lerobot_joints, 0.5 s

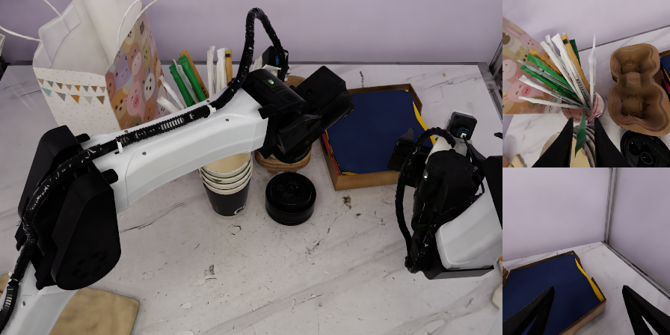R joints 4 104 25 70 22 6, 415 -334 117, 94 -31 -14, -31 -95 -4, 93. L joints -51 132 121 -63 -52 -38, 414 -4 171, 73 35 -59, 10 -91 -41, 24. Camera -104 -30 722, 61 2 -79, 2 -100 -1
{"right_j1.pos": 3.6, "right_j2.pos": 103.9, "right_j3.pos": 24.6, "right_j4.pos": 69.9, "right_j5.pos": 22.1, "right_j6.pos": 6.3, "right_grip.pos": 100, "left_j1.pos": -51.4, "left_j2.pos": 131.6, "left_j3.pos": 121.4, "left_j4.pos": -63.4, "left_j5.pos": -52.1, "left_j6.pos": -38.3, "left_grip.pos": 26}

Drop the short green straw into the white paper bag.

{"right_j1.pos": 3.6, "right_j2.pos": 103.9, "right_j3.pos": 24.6, "right_j4.pos": 69.9, "right_j5.pos": 22.1, "right_j6.pos": 6.3, "right_grip.pos": 100, "left_j1.pos": -51.4, "left_j2.pos": 131.6, "left_j3.pos": 121.4, "left_j4.pos": -63.4, "left_j5.pos": -52.2, "left_j6.pos": -38.3, "left_grip.pos": 14}
